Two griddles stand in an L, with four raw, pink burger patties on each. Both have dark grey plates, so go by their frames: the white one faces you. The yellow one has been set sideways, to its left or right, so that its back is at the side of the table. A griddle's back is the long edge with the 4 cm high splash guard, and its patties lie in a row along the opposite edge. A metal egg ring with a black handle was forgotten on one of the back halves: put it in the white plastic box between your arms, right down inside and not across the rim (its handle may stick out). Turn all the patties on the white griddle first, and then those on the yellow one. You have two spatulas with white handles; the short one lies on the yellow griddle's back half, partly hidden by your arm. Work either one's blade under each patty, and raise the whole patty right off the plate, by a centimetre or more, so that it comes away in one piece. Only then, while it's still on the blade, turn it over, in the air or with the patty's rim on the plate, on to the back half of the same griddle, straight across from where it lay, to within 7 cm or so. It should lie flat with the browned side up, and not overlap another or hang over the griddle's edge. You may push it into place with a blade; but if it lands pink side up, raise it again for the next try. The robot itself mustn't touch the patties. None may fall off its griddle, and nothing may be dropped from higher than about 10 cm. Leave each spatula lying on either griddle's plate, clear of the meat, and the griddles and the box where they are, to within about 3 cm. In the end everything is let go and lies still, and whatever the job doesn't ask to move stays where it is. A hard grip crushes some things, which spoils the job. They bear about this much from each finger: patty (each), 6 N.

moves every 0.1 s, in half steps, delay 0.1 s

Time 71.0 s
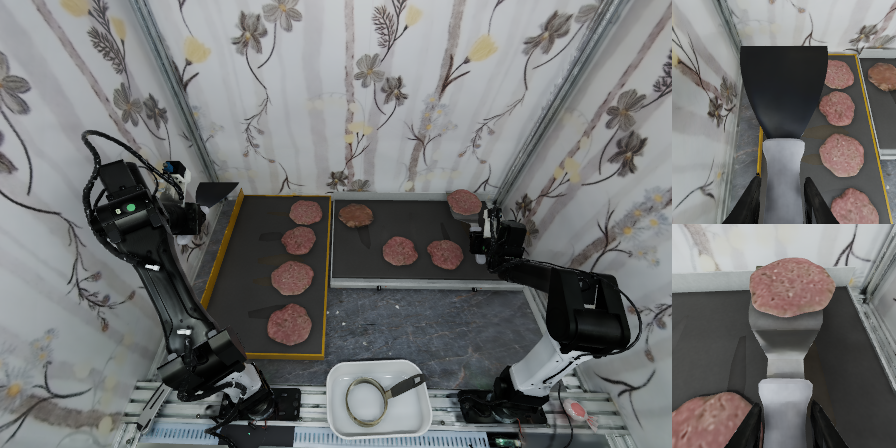C549 R610689406503550586600504494034 L417625366502571570600499497030

R407534477484528507490
R409532479484528507490
R409524483486528505490
R402512499493524510490
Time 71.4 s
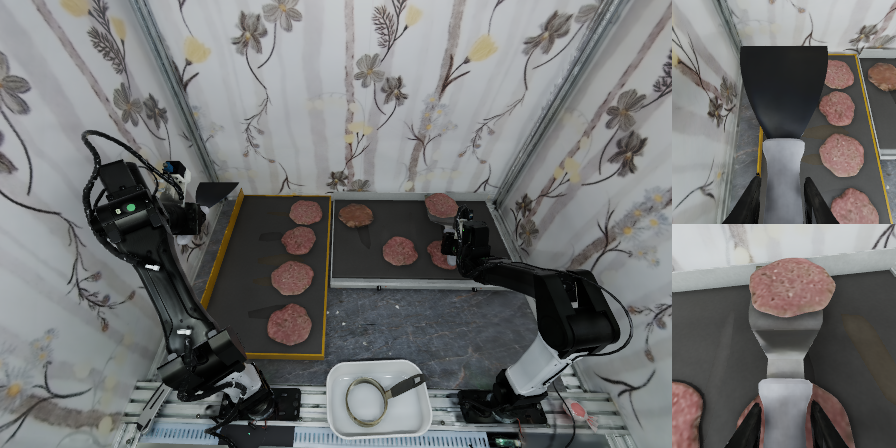C549 R591690404504553584599508491034 L417625366502571570600499497030

R392510510499520516490
R436534509499514522490
R482562501500508528490
R534576492496508528490
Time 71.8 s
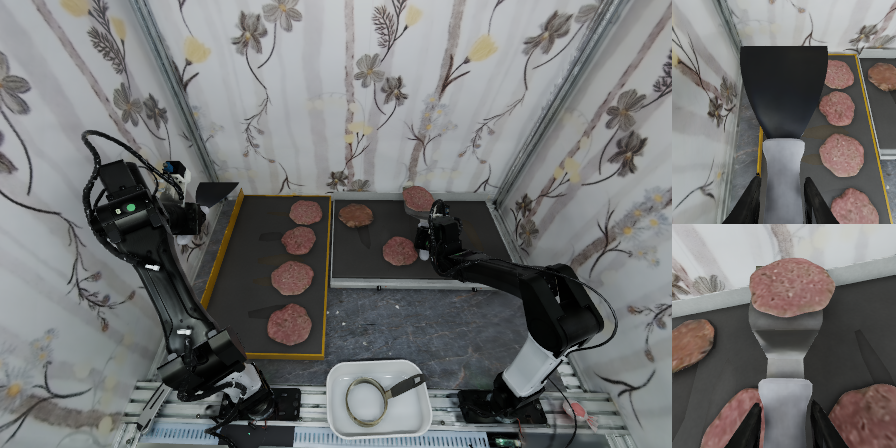C549 R570685406496549587597522492034 L417625366502571570600499497030

R553580485493508526490
R545560486496502532490
R525536487500496538490
R523500485510490566490
